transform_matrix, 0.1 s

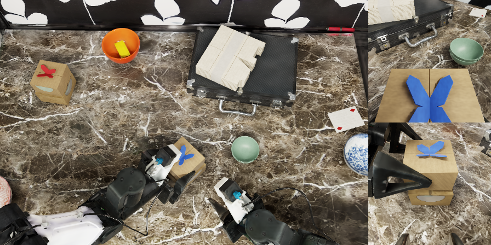R 178 -67 110, 65 60 -48, 68 -73 0, 36. L 265 28 89, 64 -67 -38, -72 -69 0, 78. Camera -1 -3 939, 40 2 -92, 1 -100 -2
right matrix: 0.351 0.678 0.646 0.178 0.326 -0.735 0.595 -0.067 0.878 0.001 -0.479 0.110; gripper: 0.036
left matrix: 0.258 -0.721 0.643 0.265 -0.273 -0.693 -0.667 0.028 0.927 -0.003 -0.376 0.089; gripper: 0.078

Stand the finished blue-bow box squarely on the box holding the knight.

right matrix: 0.351 0.678 0.646 0.178 0.326 -0.735 0.594 -0.067 0.878 0.002 -0.479 0.110
left matrix: 0.253 -0.718 0.649 0.263 -0.264 -0.696 -0.667 0.031 0.931 -0.002 -0.365 0.091; gripper: 0.075
